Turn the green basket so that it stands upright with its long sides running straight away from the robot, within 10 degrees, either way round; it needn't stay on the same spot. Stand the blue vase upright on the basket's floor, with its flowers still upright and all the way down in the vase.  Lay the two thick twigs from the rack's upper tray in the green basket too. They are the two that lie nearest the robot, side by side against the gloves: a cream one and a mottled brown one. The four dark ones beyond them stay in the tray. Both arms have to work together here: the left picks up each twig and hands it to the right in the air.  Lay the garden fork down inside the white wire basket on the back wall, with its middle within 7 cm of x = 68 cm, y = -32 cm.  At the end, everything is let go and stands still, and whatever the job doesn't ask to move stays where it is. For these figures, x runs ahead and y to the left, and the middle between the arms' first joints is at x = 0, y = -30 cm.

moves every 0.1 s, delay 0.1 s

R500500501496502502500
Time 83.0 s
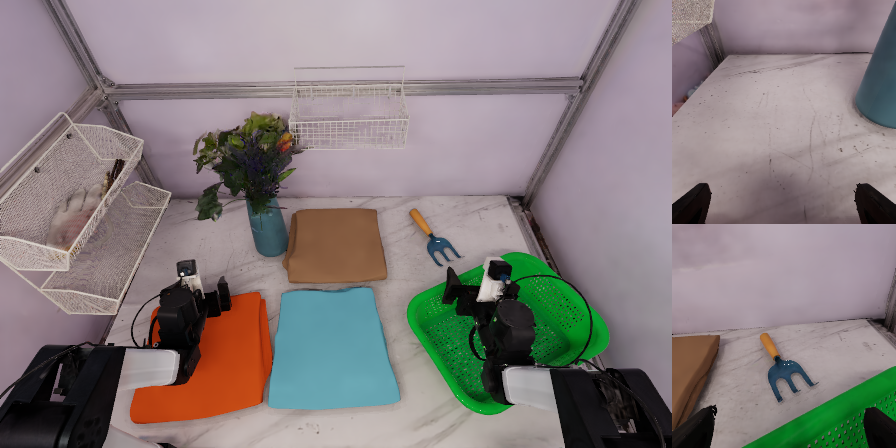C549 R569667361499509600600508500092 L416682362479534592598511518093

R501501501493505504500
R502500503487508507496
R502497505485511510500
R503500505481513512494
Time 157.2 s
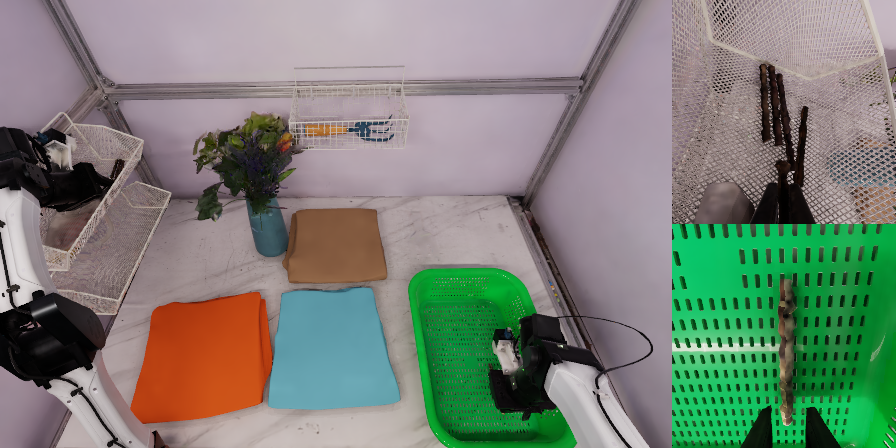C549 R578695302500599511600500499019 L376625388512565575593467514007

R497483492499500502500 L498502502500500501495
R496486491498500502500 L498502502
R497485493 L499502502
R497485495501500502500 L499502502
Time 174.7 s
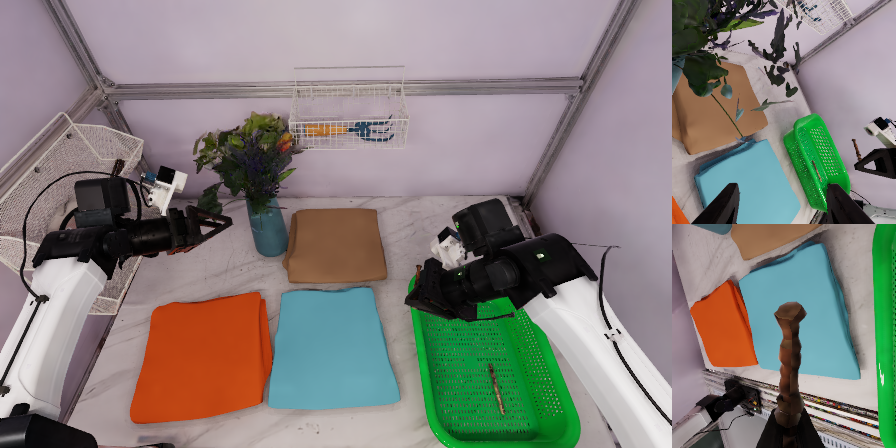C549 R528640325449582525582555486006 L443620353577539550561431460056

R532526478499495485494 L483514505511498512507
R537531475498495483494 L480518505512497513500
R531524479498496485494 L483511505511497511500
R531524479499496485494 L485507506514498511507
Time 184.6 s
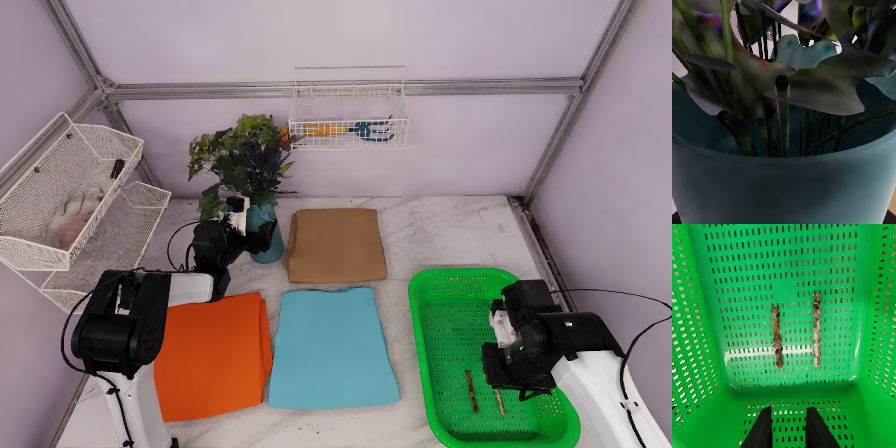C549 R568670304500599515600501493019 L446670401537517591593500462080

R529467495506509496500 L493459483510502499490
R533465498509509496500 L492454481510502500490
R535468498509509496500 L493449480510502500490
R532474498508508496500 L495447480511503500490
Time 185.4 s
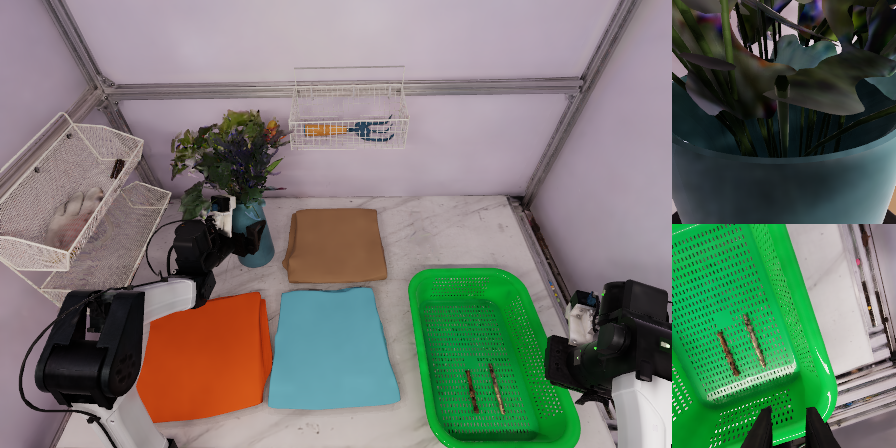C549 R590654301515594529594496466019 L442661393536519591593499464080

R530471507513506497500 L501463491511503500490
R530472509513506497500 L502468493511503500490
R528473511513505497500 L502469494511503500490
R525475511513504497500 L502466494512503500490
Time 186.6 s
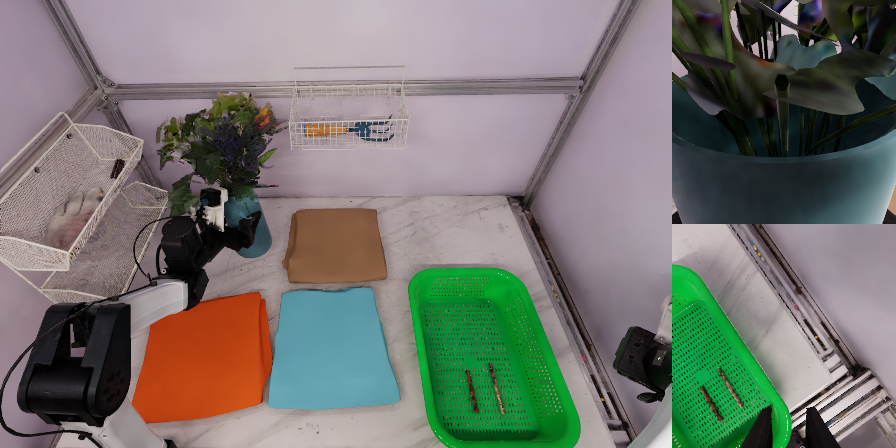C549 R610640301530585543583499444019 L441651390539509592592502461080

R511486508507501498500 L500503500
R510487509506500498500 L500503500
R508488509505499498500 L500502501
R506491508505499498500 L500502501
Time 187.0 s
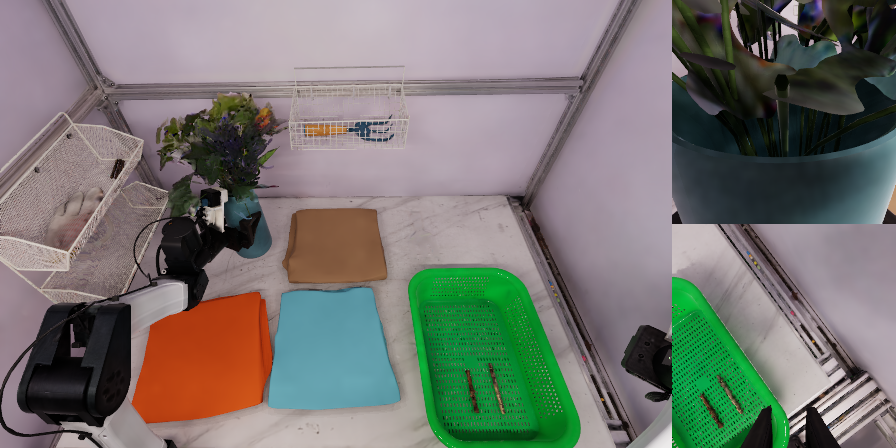C549 R612638301532584545581500442019 L441651390539509592592502461080

R504492507504499498500 L500502501
R504492507504499498500 L500502501
R504492506504499498500 L500502501
R504492506504499498500 L499502501
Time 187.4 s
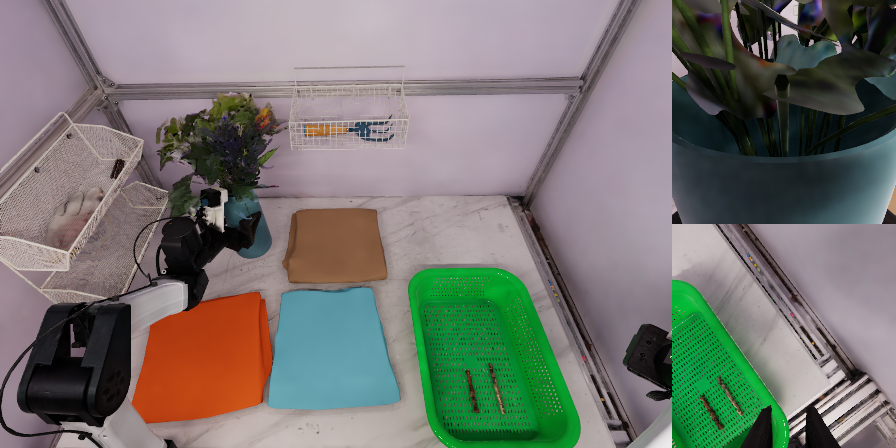C549 R612638301532583545581501442019 L441651390539509592592502461080

R503493506504499498500
R503495505502499499500
R502497503 L501502500
R501499501
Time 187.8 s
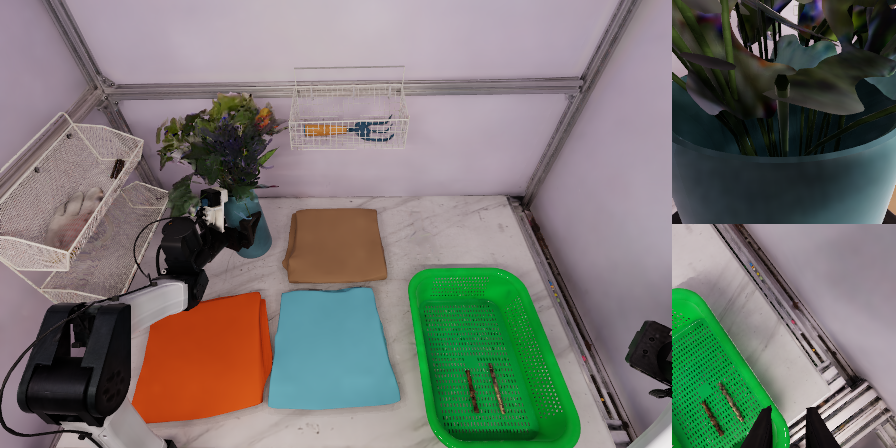C549 R613636302533581548582501442019 L441651390539509592592502461080

hold
L499502501
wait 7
L502491487500502500490
L503482473500504500490
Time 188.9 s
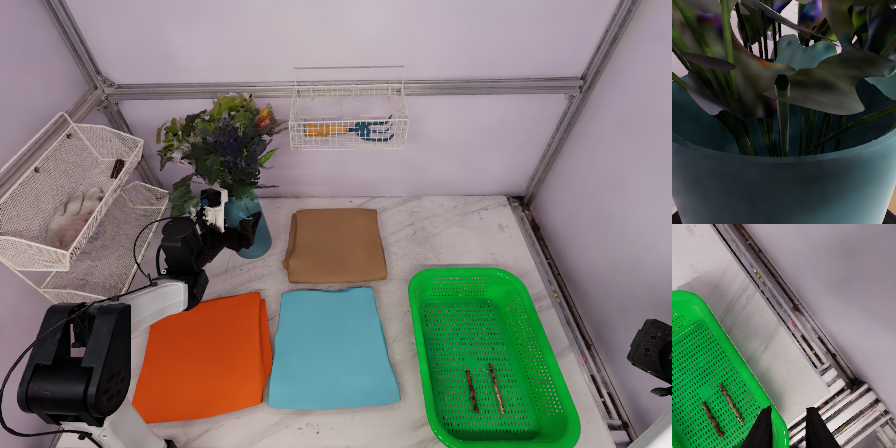C549 R614636303533581548582501443019 L441651390539510592592501461080

L508469456500506500490
L512454444502508500490
L520453449503509500490
L528464457502510500490
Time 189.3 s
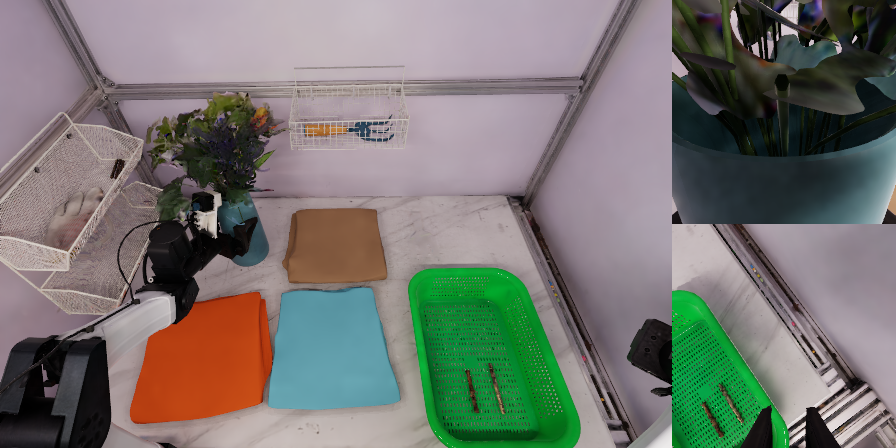C549 R614636303533581548582501443019 L442642379541510591591501459080

L533481465498509501490
L526501476495508501490
L527503480495506501490
L529498482496505501490
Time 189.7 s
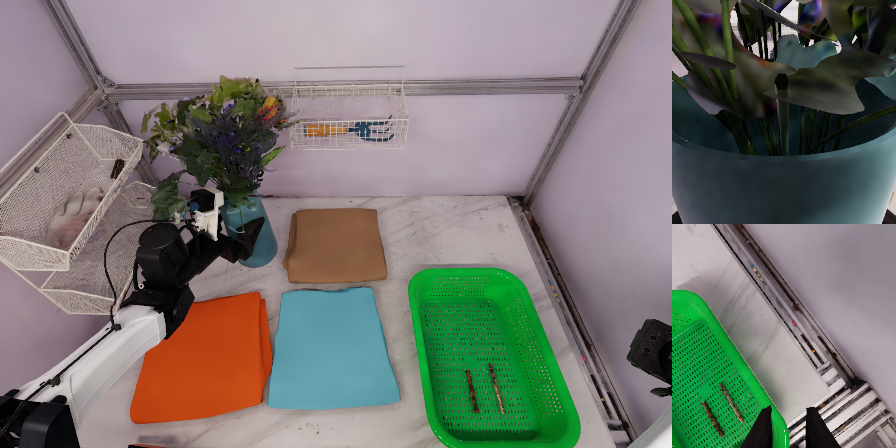C549 R613636303533581548582501443019 L450633369549507587587502451080

L536491481498505501490
L528488484500505501490
L526482486502503500490
L527477489503502500490
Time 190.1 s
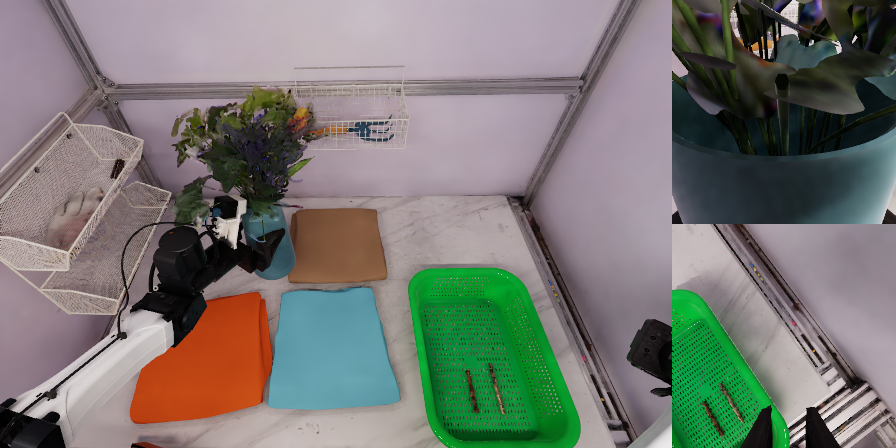C549 R613636303533581548582501443019 L461634363555512582583500444080

L533472488504503500490
L527470489505503499490
L526471490505502499490
L527473490504502499490
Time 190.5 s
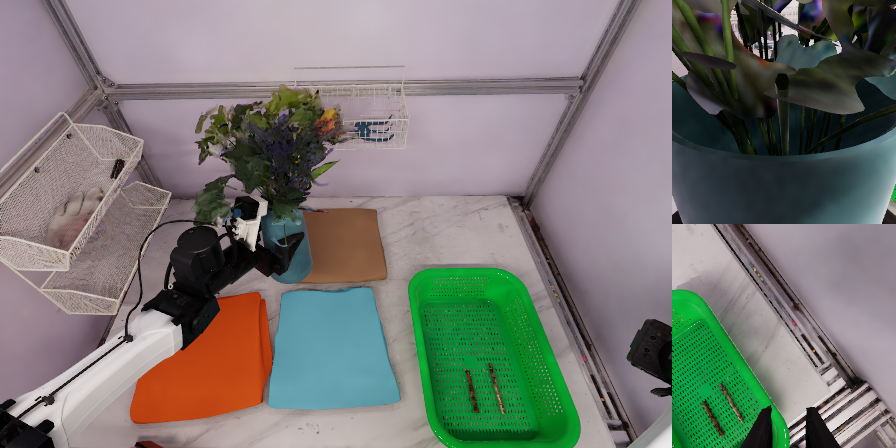C549 R613636303533581548582501443019 L471632360559513579580501440080

L533472489503502499490
L526475491503502498490
L527479493503502498490
L530485495502502499490
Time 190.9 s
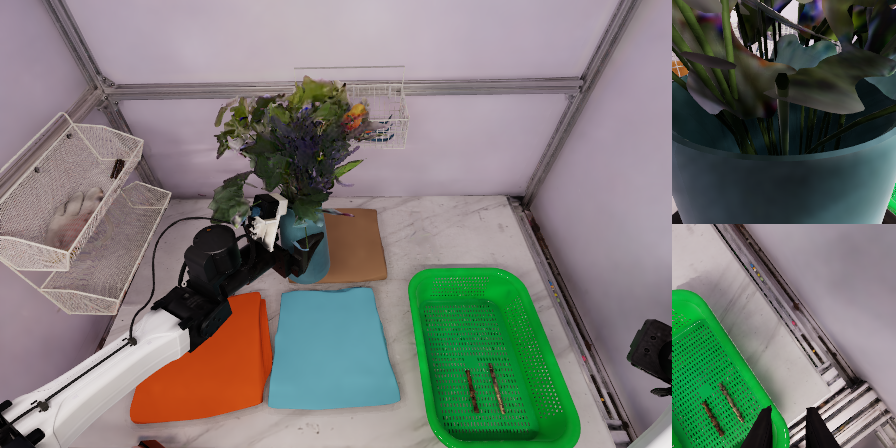C549 R613636303533581548582501443019 L481626355563511577577502436080

L537486495501502499490
L529487496
L529486495501502499490
L530486496501501498490
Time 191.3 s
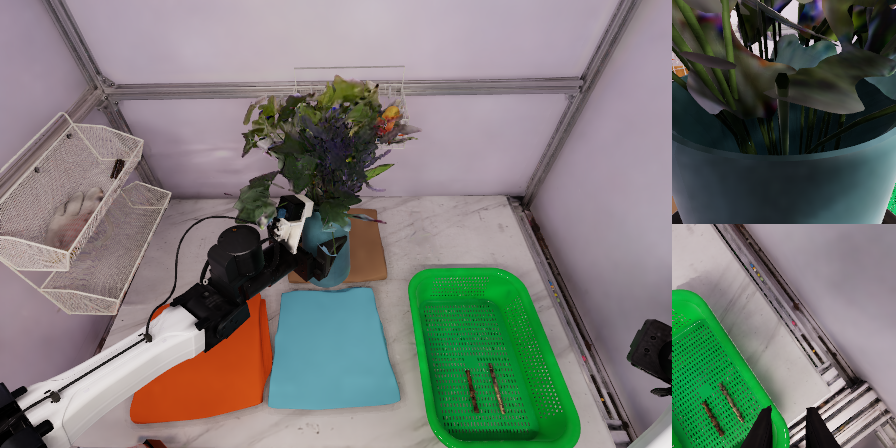C549 R613636303533581548582501443019 L492625352567512574574503433080

L538486496501502498490
L530488496501502498490
L530489496501502498490
L532489497501501498490
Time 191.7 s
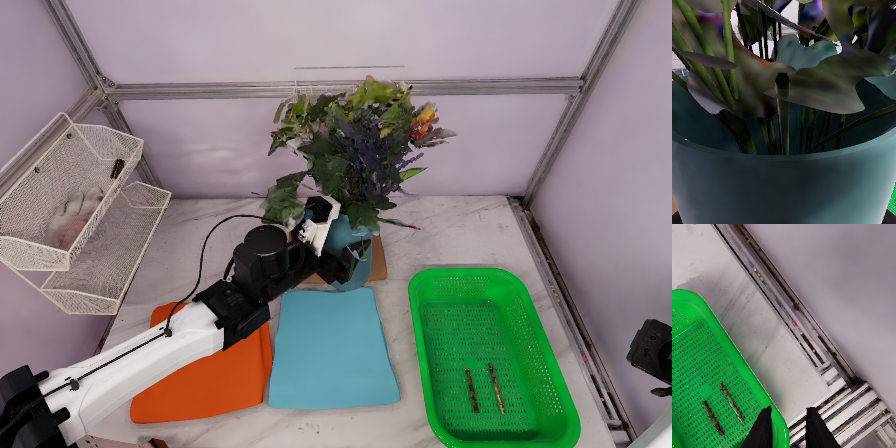C549 R613636303532581548582501443019 L503624349570512571571503430080

L537488498502501497490
L543490495502503497490
L544491494501504497490
L540488496502502497490
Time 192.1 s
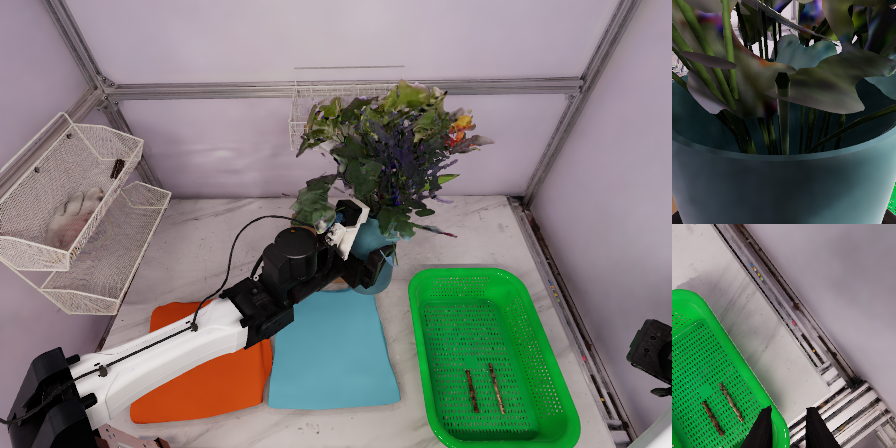C549 R613636303532581548582501443019 L514625347572514568568504427080

L539486496502502496490
L540486495502502496490
L538488496502502496490
L540490496501503496490
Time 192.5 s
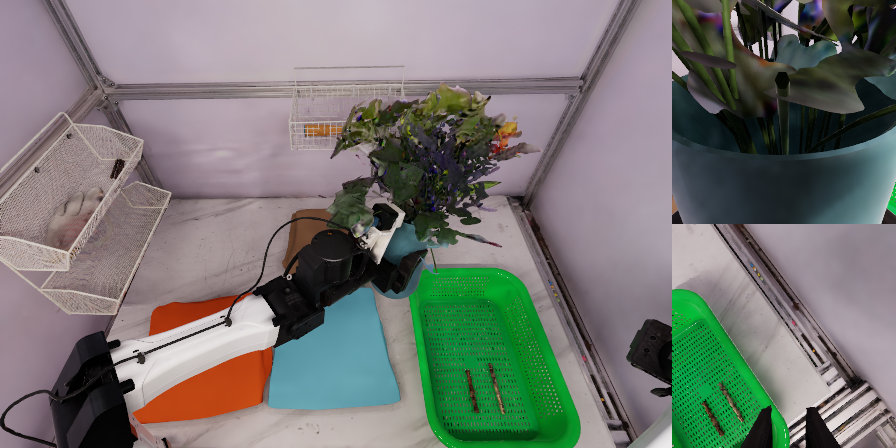C549 R613636303532581548582501443019 L528625345575513565565504424080

L541491495501503497490
L540490496501503497490
L541490494501503497490
L542492494500503497490
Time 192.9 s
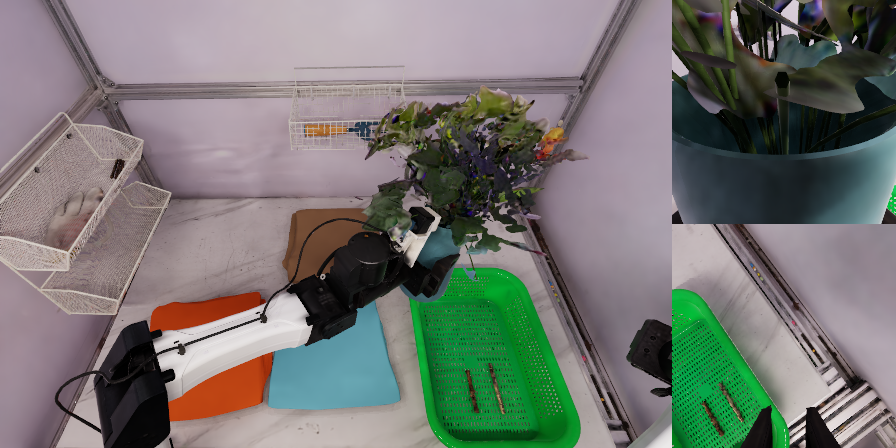C549 R613636303532581548582501443019 L541625343578512562562504421080

L539493494500503498490
L541497494500503498490
L541499493500503498490
L539500494500503498490
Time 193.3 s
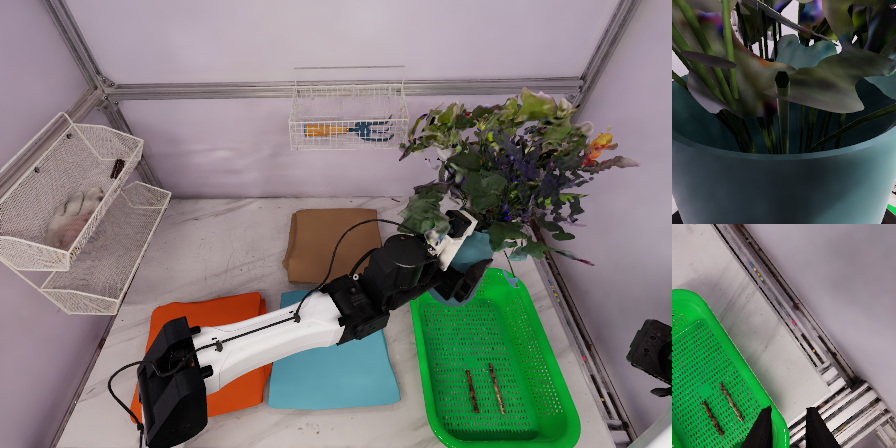C549 R613636303532581548582501443019 L554625340580511558558504419080

L536510494500503499490
L532518494499503499490
L527521496
L520527498
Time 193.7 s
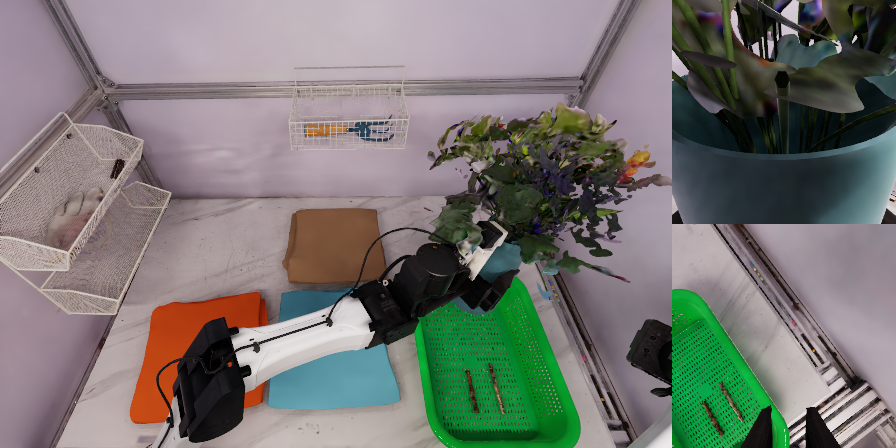C549 R613636303532581548582501443019 L565631338583513555555505417080

L514528499501500496490
L509520500502500494490
L506525500502500494490
L505531499502500494490
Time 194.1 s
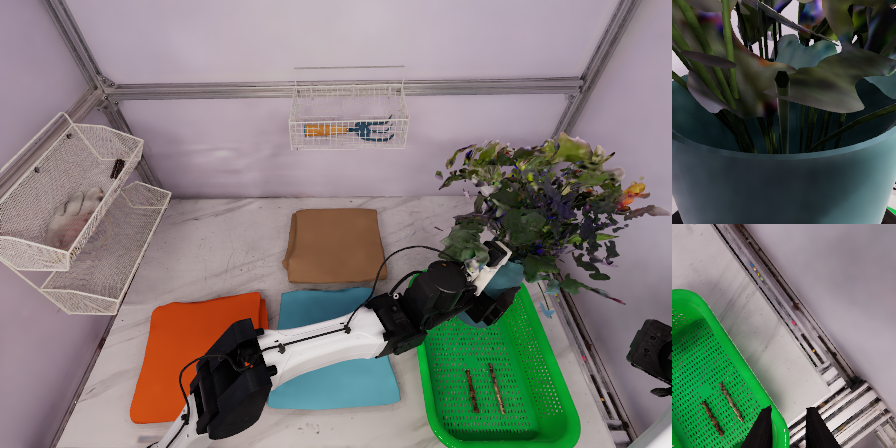C549 R613636303532581548582501443019 L569642337583515554554505416080

L505531499501500495490
L505535499501500496490
L505531499501500495490
L504526498502500494490
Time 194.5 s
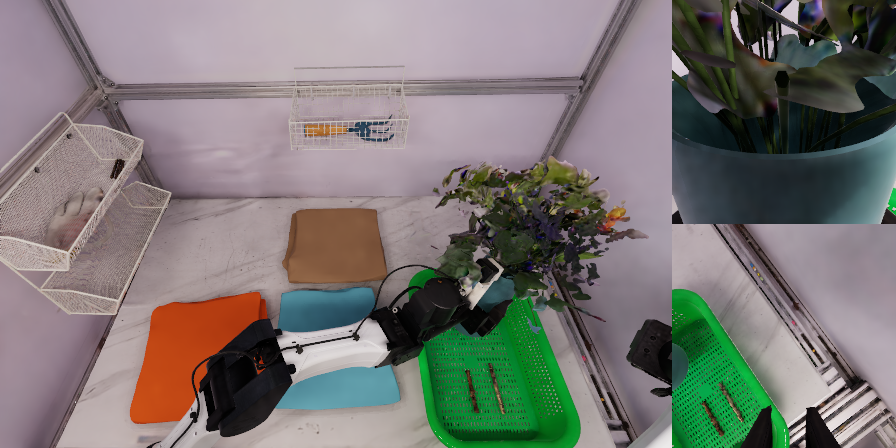C549 R613636303532581548582501443019 L570655337583515554554505416080

L504516498502500494490
L503512498502500495490
L503508498502500495490
L502508497501500495490
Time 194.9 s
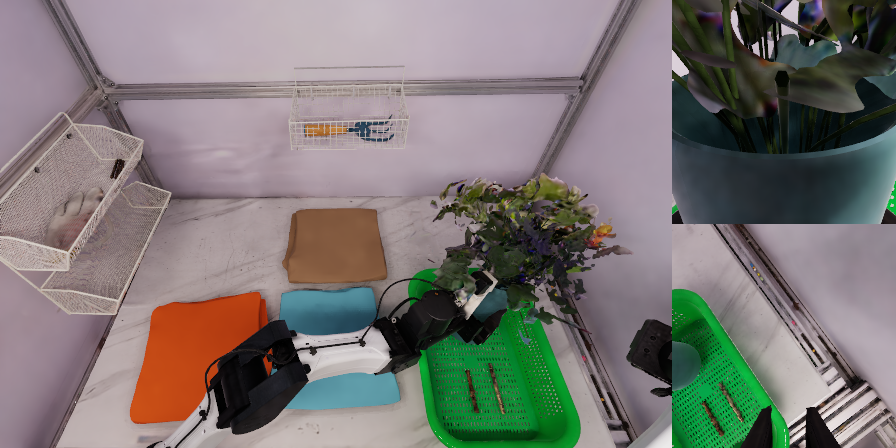C549 R613636303532581548582501443019 L571663338583514554554505416080

L502510497501500496490
L501512497500500497490
L501512497
L501512497
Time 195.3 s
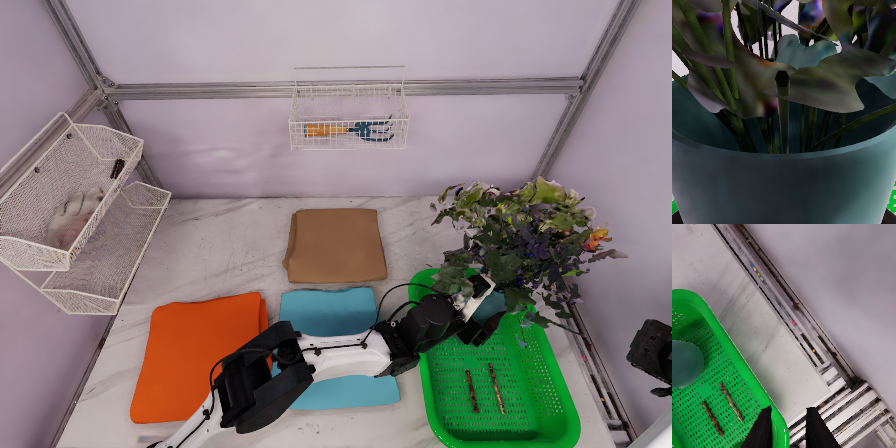C549 R613636303532581548582501443019 L571665338583513554554505416080

L501511498
L501510498
L501508497
L500505497
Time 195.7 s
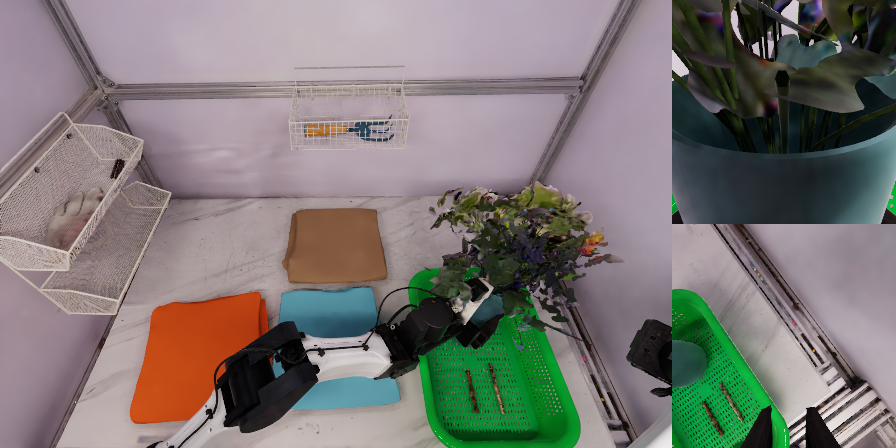C549 R613636303532581548582501443019 L571668338583512554554504416080

L500502497
L501502497
L501501497
L501502497
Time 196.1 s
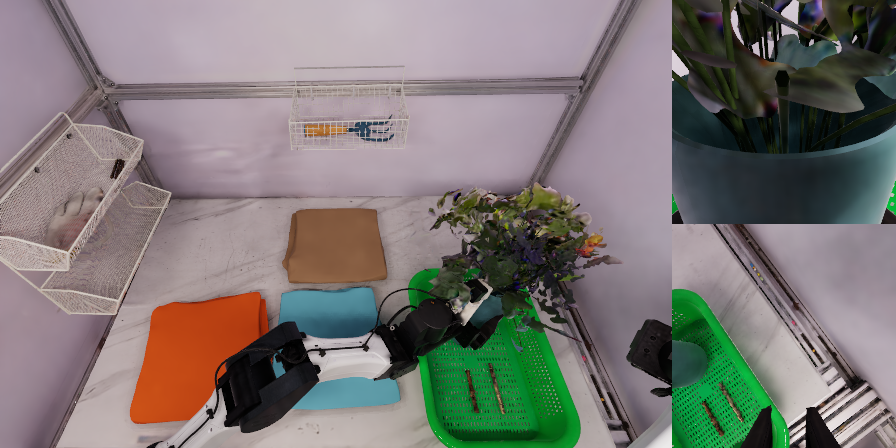C549 R613636303532581548582501443019 L571669337583512554554504416080

L500502498
L500503499
L500502500
hold
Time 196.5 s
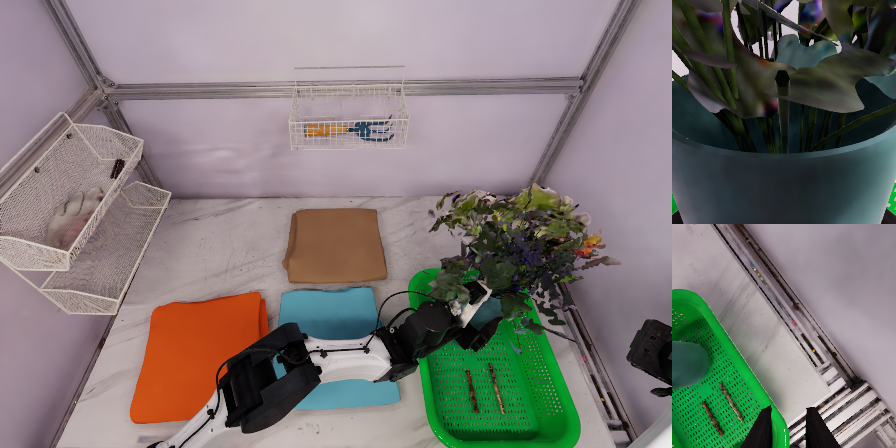C549 R613636303532581548582501443019 L571669337583511554554503416080

hold
hold
L500500500501500500514
L500500500501500500514
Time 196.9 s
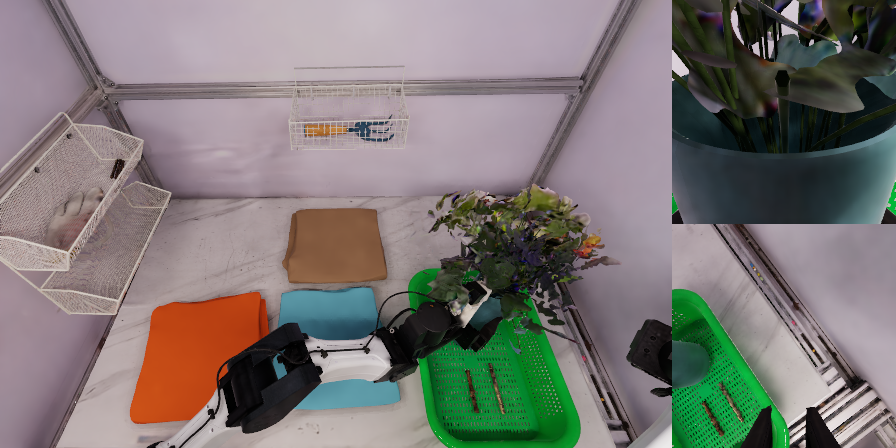C549 R613636303532581548582501443019 L571669337583511554554503416080

L500500500500500500513
L500508500499500503500
L500512500498500505500
L500512500498500505500
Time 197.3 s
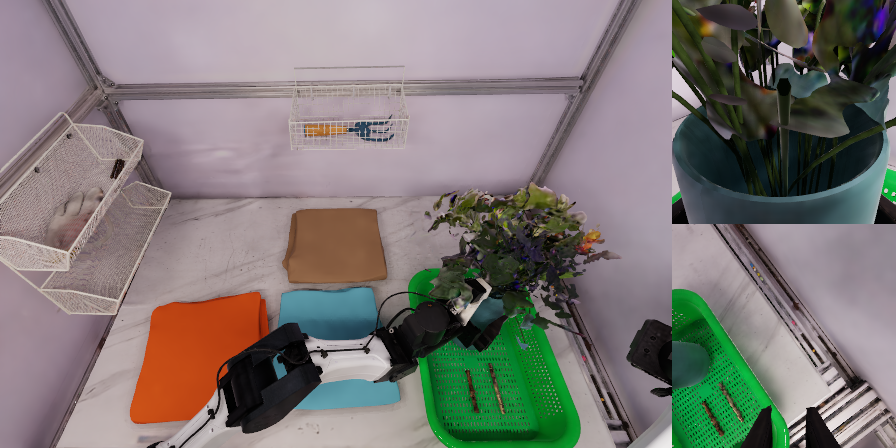C549 R613636303532581548582501443019 L571666337584505555554502416092

L495502497498500505500
L491490494498500505500
L480481487499500504500
L470470481
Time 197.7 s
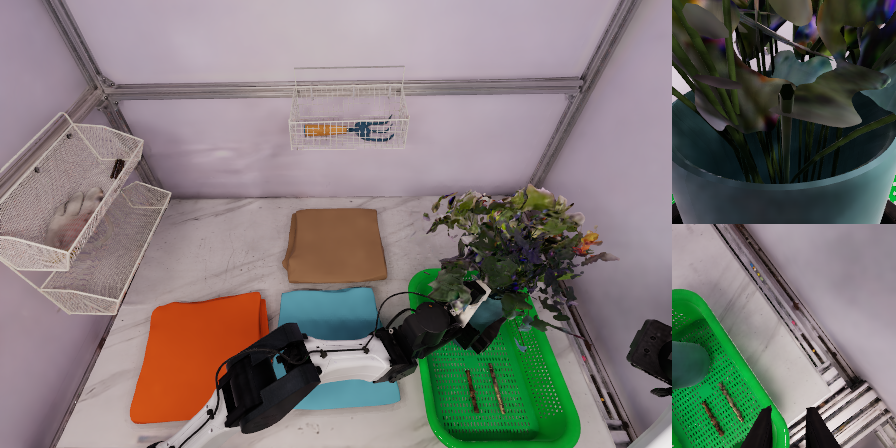C549 R613636303532581548582501443019 L570668336583510554554503416092

L468463479
L467462478
L466469478
L465479478
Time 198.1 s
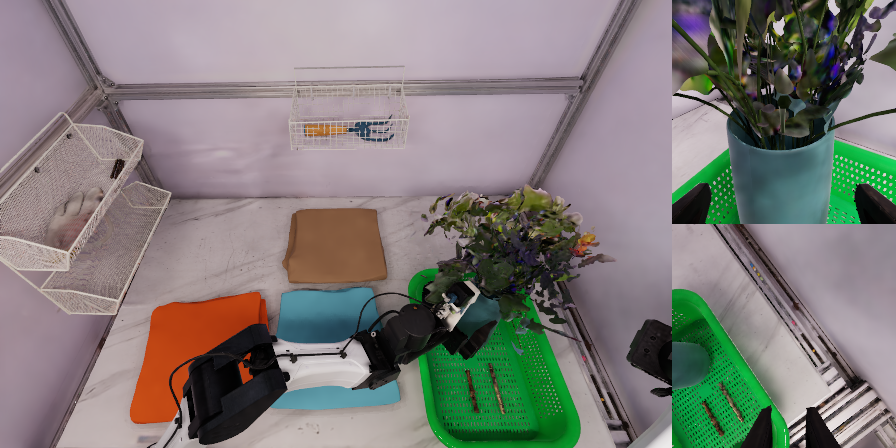C549 R613636303532581548582501443019 L560659330583511554554503416092

L464482478
L463482477
L464482478
L463483477
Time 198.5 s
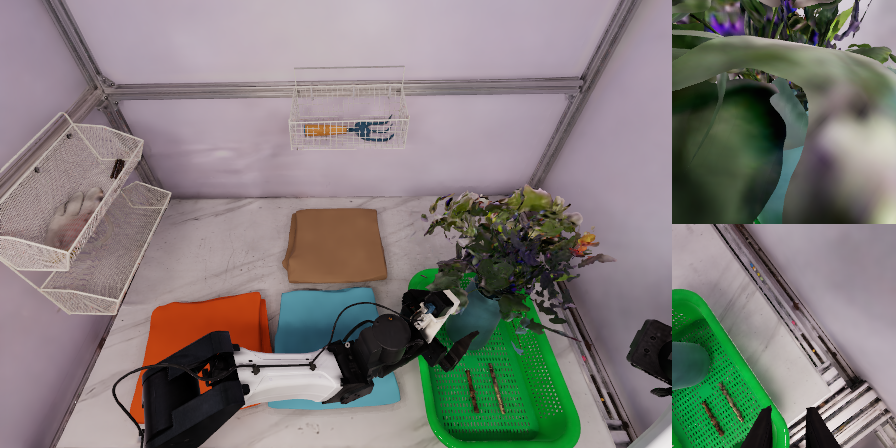C549 R613636303532581548582501443019 L549655323583512554554503416092

L462485477
L462489477
L464489478
L468490481
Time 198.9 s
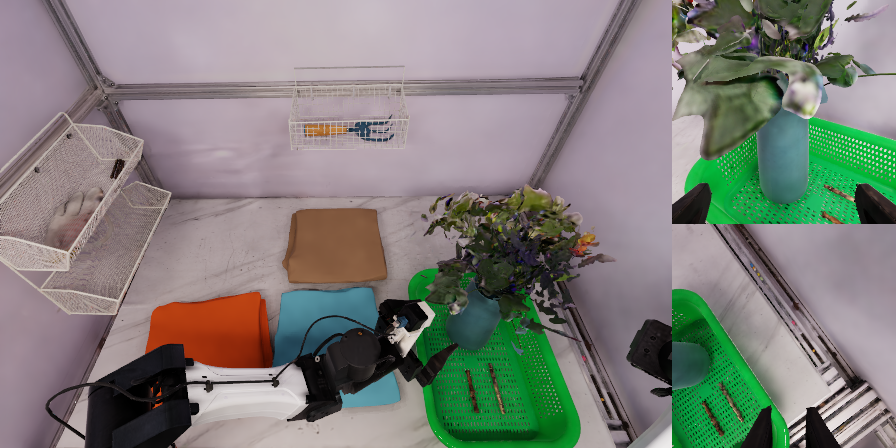C549 R613636303532581548582501443019 L537652316583511554554503416092

L472492484
L476495487
L481498489
L483500491
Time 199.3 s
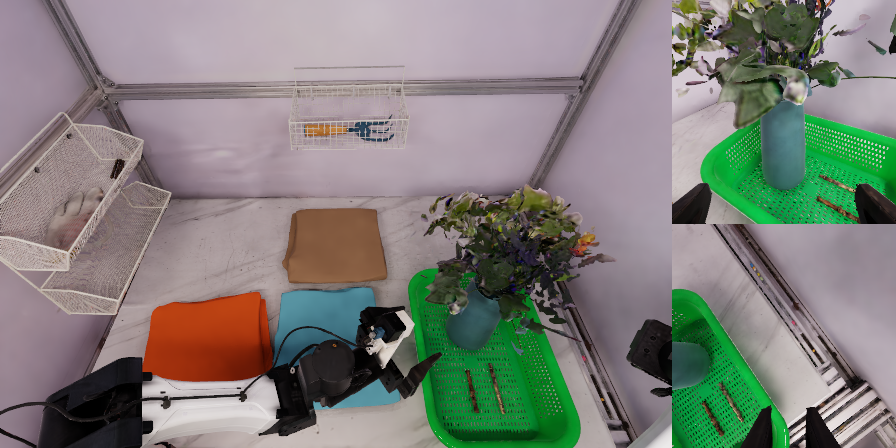C549 R613636303532581548582501443019 L529648311584509554554503416092

L486501492
L487501493
L488502493
L488504493
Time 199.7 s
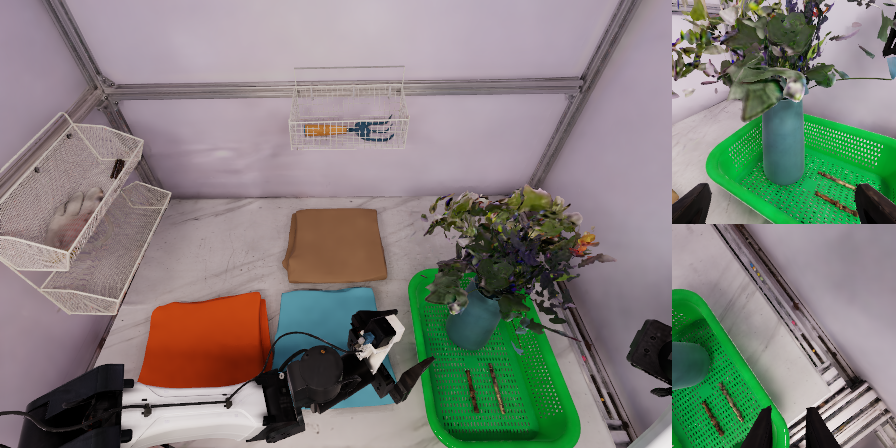C549 R613636303532581548582501443019 L526647309584508554554503416092

L488505494
L489505494
L491505496
L494507497
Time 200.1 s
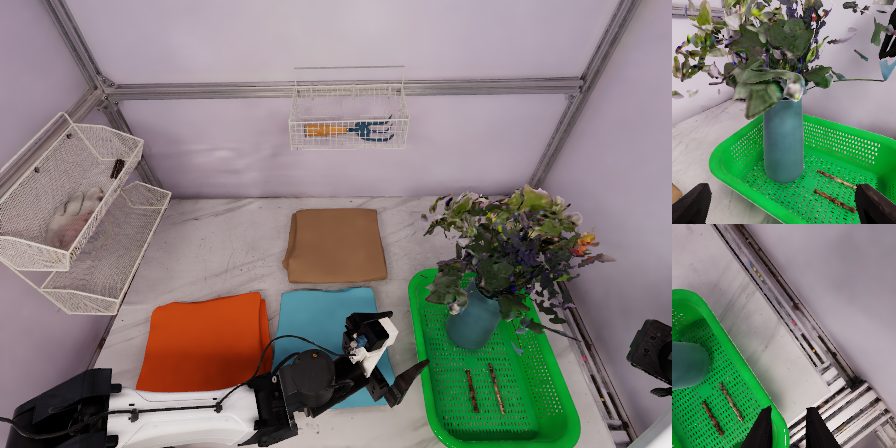C549 R613636303532581548582501443019 L523646308584507554554503416092

L495508498499500503500
L496509498499500503500
L495509498499500503500
L496509498499500503500
L496507498
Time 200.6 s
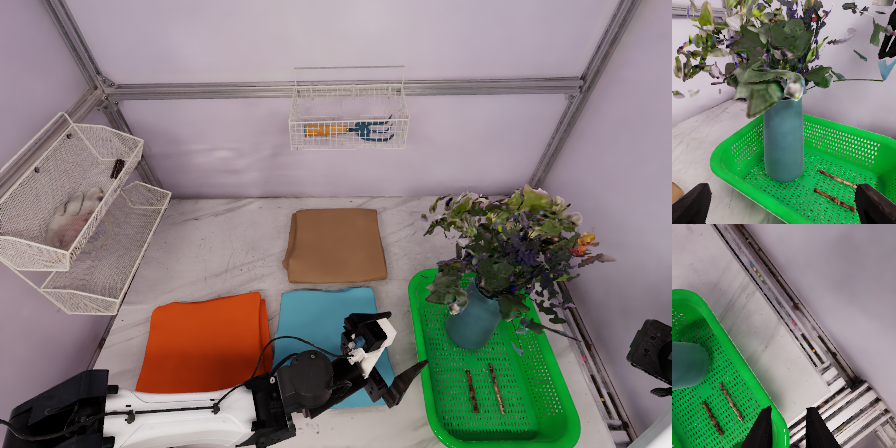C549 R613636303532581548582501443019 L523646308583508555555503416092

L498503499
hold
hold
hold
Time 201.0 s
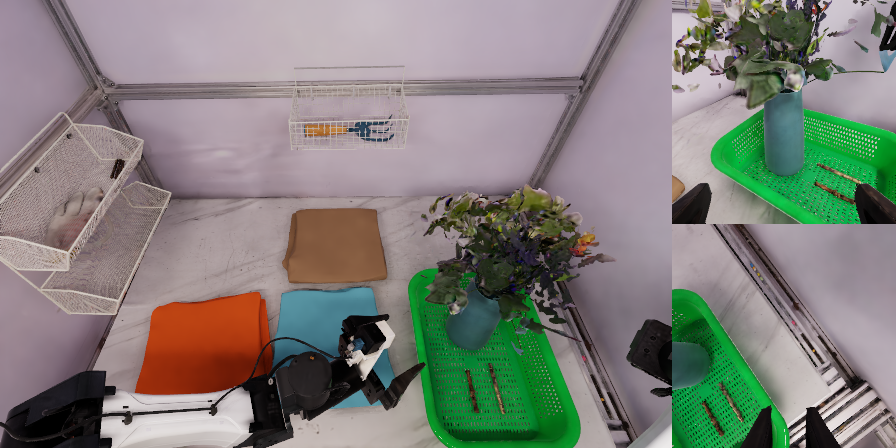C549 R613636303532581548582501443019 L522648307583509554554503416092

hold
hold
hold
hold
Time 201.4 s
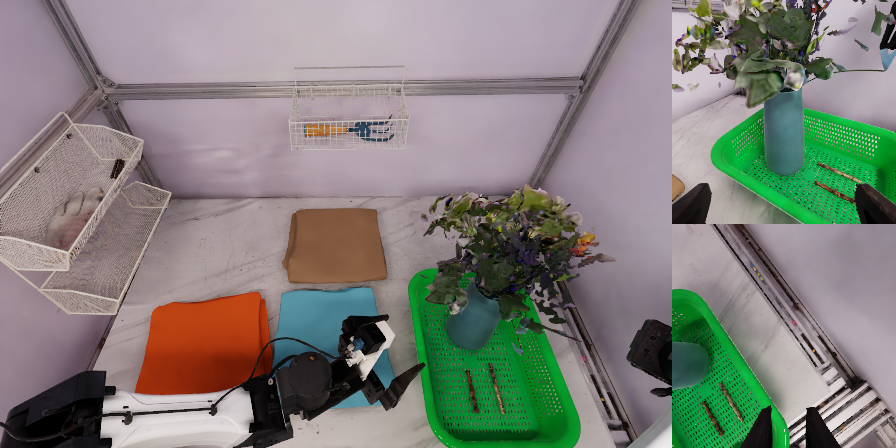C549 R613636303532581548582501443019 L522648307583509554554503416092

hold
hold
hold
hold
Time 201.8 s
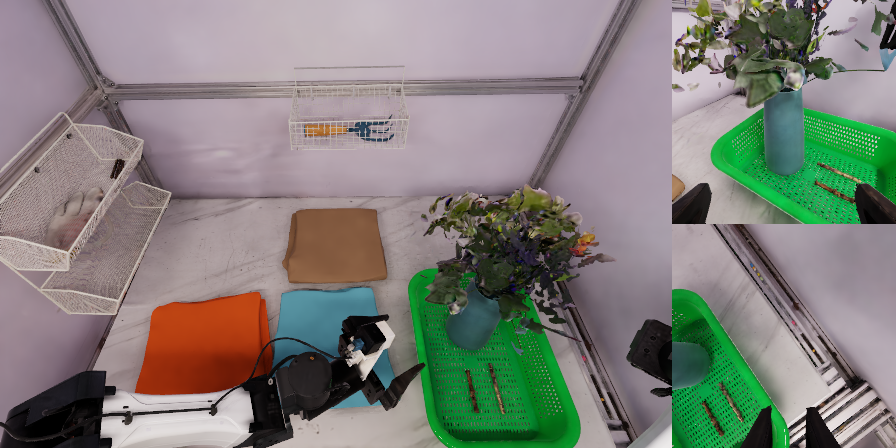C549 R613636303532581548582501443019 L522648307583509554554503416092

hold
hold
hold
hold
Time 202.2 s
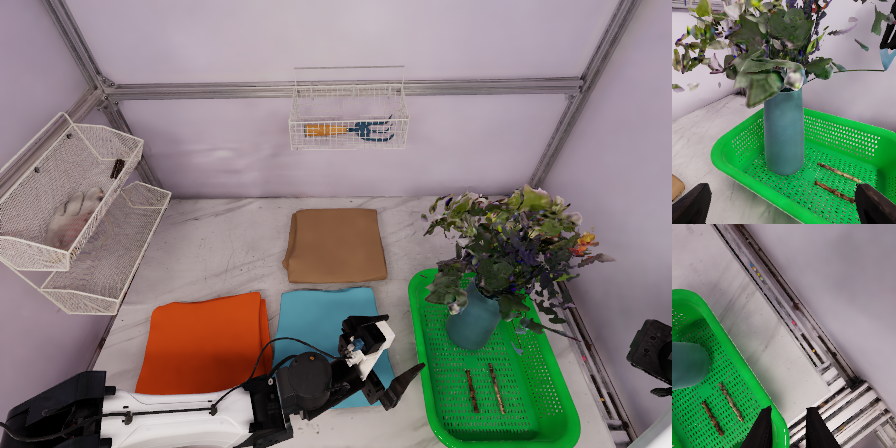C549 R613636303532581548582501443019 L522648307583509554554503416092

done
